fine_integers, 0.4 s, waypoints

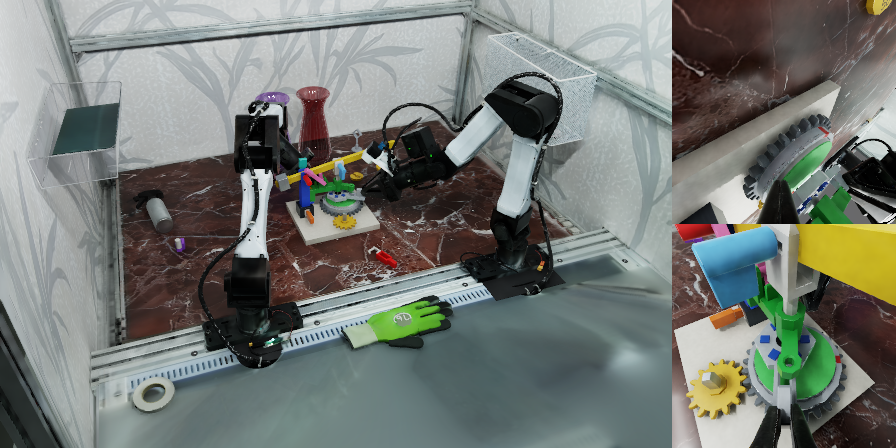R 301 -60 80, 45 75 -49, 86 -51 0, 9. L 398 40 59, -34 -61 -72, 5 -78 63, 0. Camera -805 397 861, 76 -26 -60, -32 -95 0
30088,-6043,7972,-20413,-11660,-11985,862,39778,4018,5884,24216,-858,-4438,0

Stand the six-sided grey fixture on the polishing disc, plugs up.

30435,-5948,7610,-20534,-11473,-11959,0,39760,4011,5658,24224,-880,-4447,0
